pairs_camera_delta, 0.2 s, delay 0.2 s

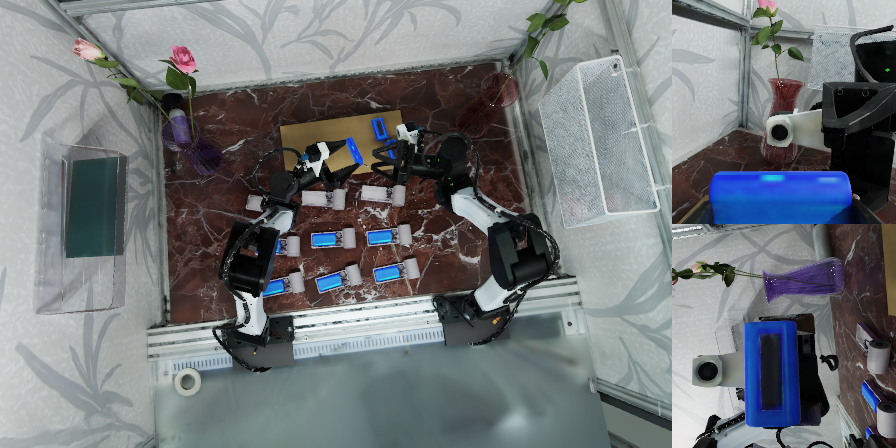R 103 -160 945, -99 -12 10, 6 30 95, 74. L 31 -175 942, 89 -45 -8, 41 87 -27, 68. Camera 1103, 0 -16 -99

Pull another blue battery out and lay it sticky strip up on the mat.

R: position x=-1 y=+1 z=-17 rotation rx=+2.6 ry=-1.2 rz=-0.1 grip=+1 | L: position x=+0 y=+0 z=-5 rotation rx=+0.9 ry=+0.3 rz=+0.0 grip=-13
